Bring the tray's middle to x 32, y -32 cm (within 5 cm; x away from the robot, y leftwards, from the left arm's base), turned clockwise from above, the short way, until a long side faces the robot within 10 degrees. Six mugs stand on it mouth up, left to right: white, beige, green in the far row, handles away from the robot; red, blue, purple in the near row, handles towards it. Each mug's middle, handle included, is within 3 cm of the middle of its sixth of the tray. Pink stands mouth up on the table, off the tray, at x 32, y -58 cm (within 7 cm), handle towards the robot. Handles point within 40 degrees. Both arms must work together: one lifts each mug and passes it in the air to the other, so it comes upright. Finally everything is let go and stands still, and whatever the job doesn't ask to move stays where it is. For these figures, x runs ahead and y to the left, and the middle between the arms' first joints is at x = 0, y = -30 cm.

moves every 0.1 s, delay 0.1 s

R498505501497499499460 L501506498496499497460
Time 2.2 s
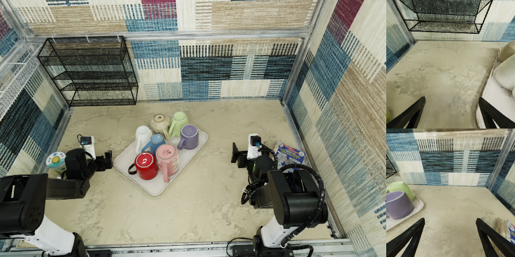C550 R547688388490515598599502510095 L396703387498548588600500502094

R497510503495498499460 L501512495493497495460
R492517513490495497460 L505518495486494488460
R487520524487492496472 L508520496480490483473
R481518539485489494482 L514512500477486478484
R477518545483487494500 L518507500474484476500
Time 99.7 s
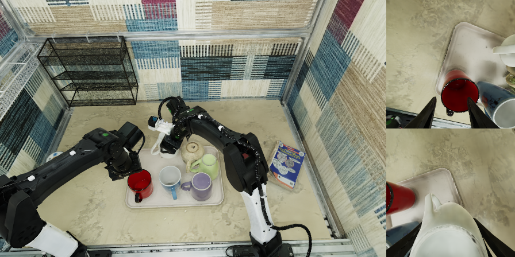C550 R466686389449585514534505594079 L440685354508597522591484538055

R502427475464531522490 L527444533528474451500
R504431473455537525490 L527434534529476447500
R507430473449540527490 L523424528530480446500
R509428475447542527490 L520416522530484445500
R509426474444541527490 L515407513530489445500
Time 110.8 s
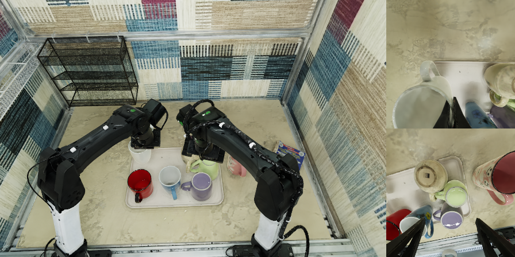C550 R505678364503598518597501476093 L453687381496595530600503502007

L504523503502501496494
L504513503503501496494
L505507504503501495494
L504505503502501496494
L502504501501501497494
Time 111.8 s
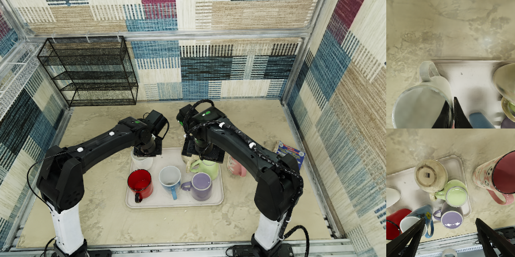C550 R504678364503598518597502476093 L454695381497595532600502502021

L500504498
L500503497
L500500498
L500499498
L500499497
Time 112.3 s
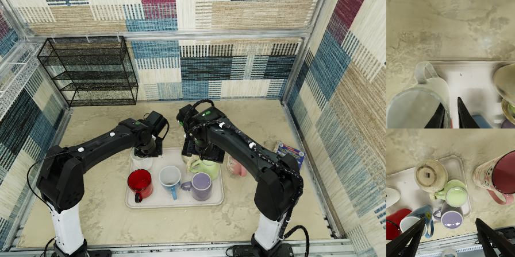C550 R504678364503598518597502476093 L454697381498595531600501502022

L496496492497500501500
L493493488495500503500
L493476488495501503500
L494459490496501502500
L501447501501503498500
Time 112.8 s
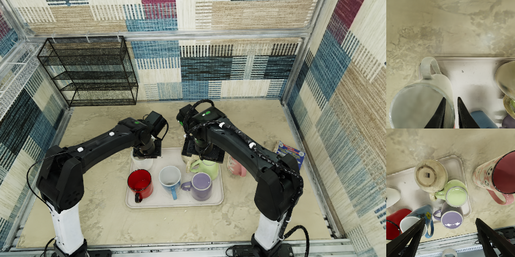C550 R504678364503598518597502476093 L453694378497596526600503501022

L505445507506506495500
L497455503506511493534
L489463498506515492534
L477465492509519491518
L471465487512522490500
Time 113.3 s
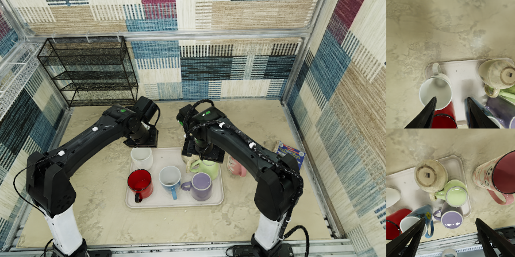C550 R504678364503598518597502476093 L450677379510594533599493490055

R497501502500500500460 L471465484516524490500
R494502505501501500460 L475463485520525490500
R482507512501501501460 L479467484523526492500
R471513519501502501480 L481470482526527494500
R461520525500501500489 L483475481527525496500
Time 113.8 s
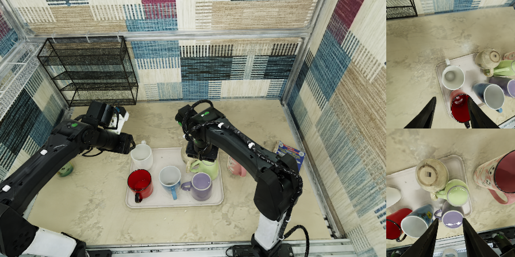C550 R501678365502598518597502476035 L434667369529584546593487464056

R458525526 L484477480528523498500
R468521520 L488481484524518499500
R478515514501501500500 L491485487520513500500
R488507510 L497489495514509500500
R493503509 L500493499509506500500
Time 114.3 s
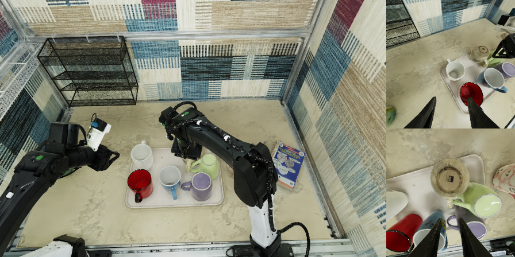C550 R490685369502599517597502477035 L426663360539570559585497447056

R495503508 L503493504506504500500
R496504507 L503494505505503500500
R497505507 L503493505504502499500
R498505506 L503494505504502499500
R500503504 L503493505503501499500
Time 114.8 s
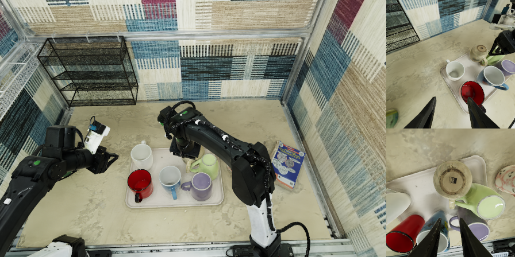C550 R489686371502599517597502476035 L426663360540569560583499445056

R500500503 L502494505503501499500
R501499502 L502495504503501499500
R501499502 L502495503
L501497502
L500498501
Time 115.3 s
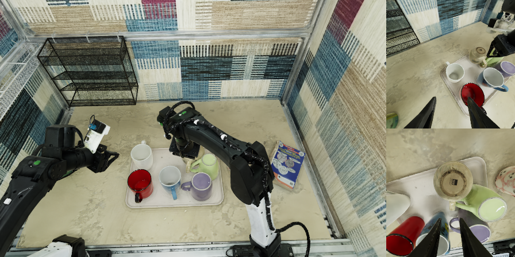C550 R489686371503598518597502476035 L427662361542567561583500444056

hold
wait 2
R497502503 L499502496499503501500
R494505506502500502500 L498504492498505502500
R493518507 L486507484496508503500
R493531506502500502500 L475508476494510503500
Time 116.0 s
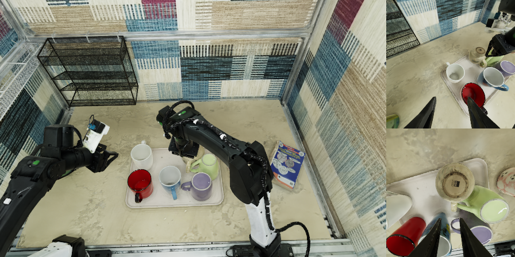C550 R487687373501598520597504476035 L425662360543567560581501442056

R499543499499500499500 L463504469495508502500
R503547495497500498500 L461498464497507500500
R504535495497505498500 L465491466501504498500
R503524497498509499500 L471489469502502497500
R497519500499519500500 L485491477502503497500
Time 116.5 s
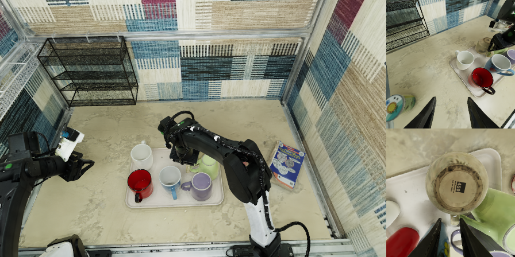C550 R488700372503598517596501473035 L404662352538569562584502446056

R494520501499527500500 L495493484501503497500
R489525503499527499500 L505495489500504497500
R485530504498524500500 L507496492499503497500
R487530502498516500500 L507496494499502498500
R491531501497510500500 L506496494
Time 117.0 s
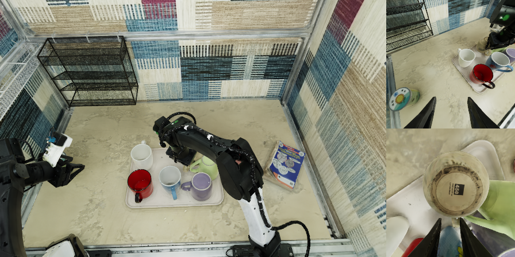C550 R484701374508598518585502448035 L401661349539568562584502445056

R495530500497506499465 L505496495
R497529500496503499465 L505496495
R495528501497502500486 L505497496
R497528501497502500500 L504499497
R498527499496501500500 L502500498
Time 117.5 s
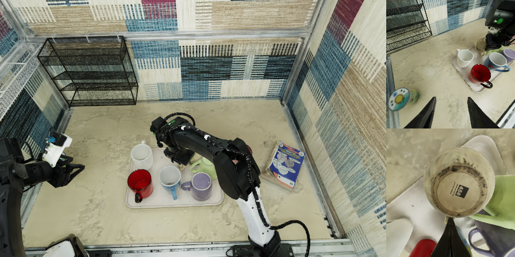C550 R484700374509598518583503445000 L402660348540568562583501445056

R497527499496501499500
R497527498496500499500
R498527498496500499500
R502525495494500497500
R506523491492501496500
R510503486490501494500
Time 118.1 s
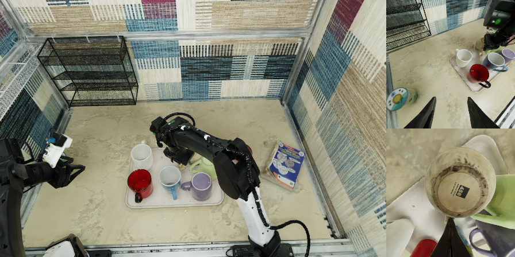C550 R484700375509598518583503445000 L403660348541568561583500445056

R515483481488500492500
R507458485491498496500
R500436490494497501500
R477442509501489512500
R459460523505481521500
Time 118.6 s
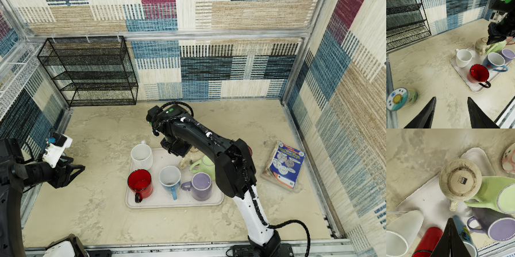C550 R479681378503598521584510446000 L403660348541568561583500445056

R448488533508469524500
R439501544512462528500
R436497553521456530500
R435490556529453531500
R439478553538452530500 L501499501500500499500
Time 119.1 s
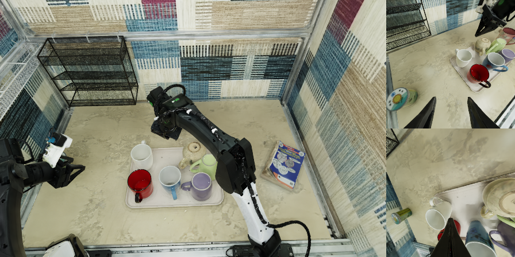C550 R462678393463588529589543484000 L403660348541568561583500444056

R443466551545451530500
R453456544554452527500 L505494506497498491500
R461445538561453526500 L510489511495496484500
R473443526567456522500 L518480525488495473500
R481434516573458521500 L527473534483495465500
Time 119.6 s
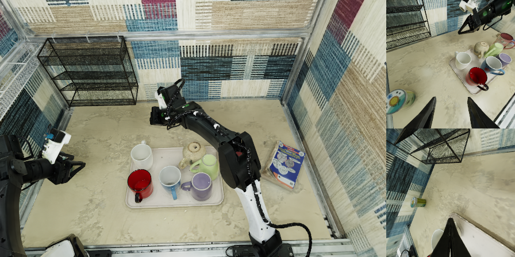C550 R450672410424553538565555552000 L404657352547565559583489446056

R492435502579461518500 L534470545477496461500
R502433490584464516500 L538473548472496458500
R513440475588468514500 L543477548467497459500
R521443464591471512500 L545482547463497460500
R527456457584476510500 L550489545459499462500
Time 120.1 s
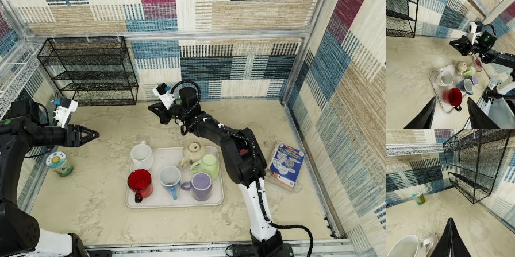C550 R452663412405509529529496596000 L418648374575552541566438458056

R530466453577481508500 L553494542456500464500
R525478459557486505500 L556501538455502469500
R519485467540490503500 L557506535455504473500
R511484476526493502500 L548509526463504480500
R507486482517495502500 L538512518470504486500
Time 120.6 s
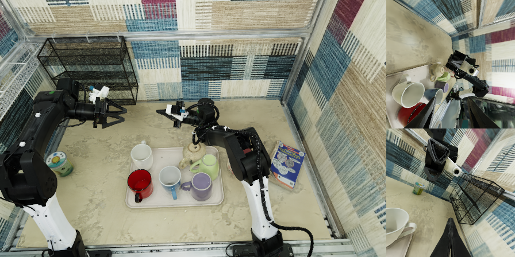C550 R460660404401490514517443581000 L441650392593535514536407494056

R504488485511496501500 L522508507480502492500
R504490488508497501500 L511503502487500495500
R504492489506498500500 L504501498491499497500
R504493490505498500500 L502501498494499498500
R503493492504498500500 L500502499496500499500
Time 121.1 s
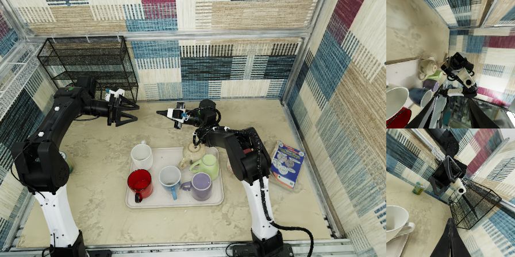C550 R461659402401489511516438577000 L446651394595530508530405507056

R503490495503499501500 L500502498496500499500
R502493497 L500502498496500499500
R501497499 L500503498497500499500
L500503499497500500500
R500503501 L500504499
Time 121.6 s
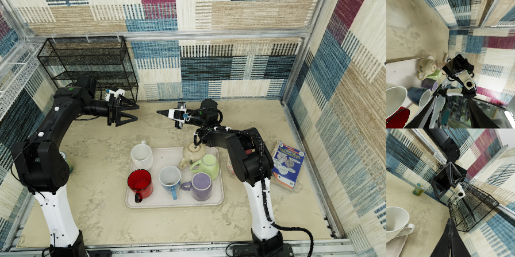C550 R461656400401487509515435574000 L446651394595529507529405508056

R499503501 L500504499
R500503501 L500503500
R499502501 L500503501
R499502501 L500502501
R500502501
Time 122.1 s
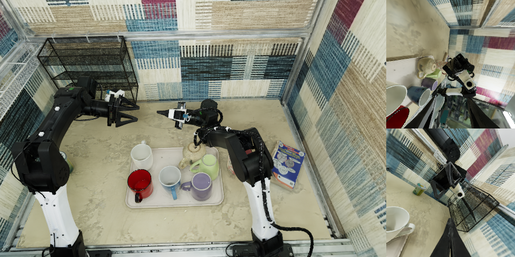C550 R461656400401487509515435575000 L446652394595529507529405510056

R499502501
R499502501
R500502501
R498506505492501499534 L499501501504500502500
R497511509484503498534 L498503501507499505500
R492519519467506497522 L496505496515500512500
R487525526453510496500 L494507491524500519500
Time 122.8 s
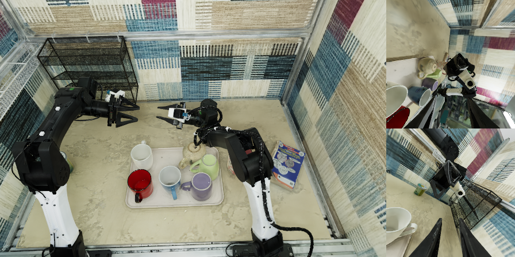C550 R461659402401491513516445582033 L446654394595531507531405509056

R481530530439514495500 L490501480533501526500
R474532528432517495500 L489493472540502530500
R474537520428520494500 L485490468544503533500
R477544514427523492500 L481494470545503534500
R486551506428527490500 L475502473543502535500
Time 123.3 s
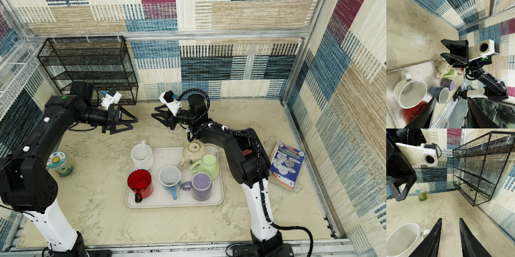C550 R453669410406516530533516593033 L443654381581554520558422475056

R492553499430530488500 L471506476542501536500
R501555489433533486500 L467508479541501537500
R506554481437535483500 L465506480541501537500
R515552471442538481500 L466506481537500535500
R522550464446540478500 L467506481534499532500
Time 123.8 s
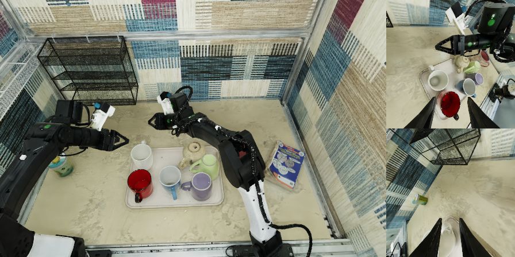C550 R452682407426557535567564538033 L434659366558569543579467448056

R531546456451541475500 L473504487527499525500
R539538452455542472500 L478503491521498519500
R547529448462543469500 L485499500515498512500
R554523445467544466500 L490498503511498508500
R559515443473542464500 L493495506509498505500
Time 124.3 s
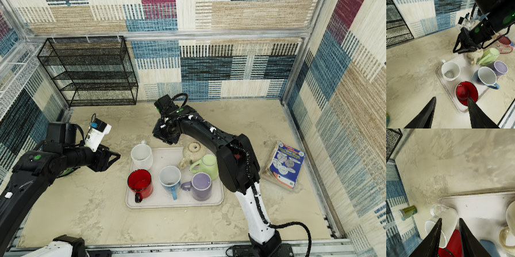C550 R463689390464590524585542468033 L428663360544570555582493443056

R562505443479540462500 L495494506508499504500
R554497452486533467500 L496493505508499503500
R545493460491526471500 L496493504507499503500
R531496473495516479500 L497494504506499502500
R520498483497509485500 L498496503504499501500
